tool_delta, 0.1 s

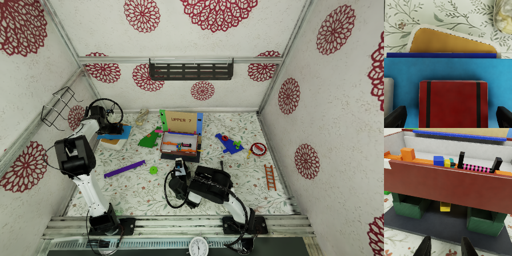R -64 816 426, -7 12 99, 100 -6 8, 29. L -485 784 631, 0 87 49, 100 0 1, 93. Camera 879, 0 77 64, 100 0 0

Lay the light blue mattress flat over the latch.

R500500500500500500501 L502501509499501500500
